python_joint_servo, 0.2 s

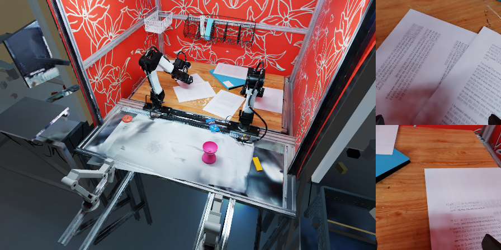R joints 3 82 17 39 10 1, 355 -318 80, 89 -15 -44, -13 -99 7, 95. L joints -16 78 30 5 0 2, 338 200 74, 71 -22 -67, -31 -95 -2, 96. Camera -1101 -305 1031, 68 24 -69, 33 -95 0
right.servo_j([0.054, 1.427, 0.292, 0.677, 0.174, 0.016])
right.gripper.move(0.095)
left.servo_j([-0.286, 1.369, 0.532, 0.086, 0.003, 0.033])
left.gripper.move(0.096)

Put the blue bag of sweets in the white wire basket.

left.servo_j([-0.496, 1.439, 0.731, -0.206, 0.066, 0.217])
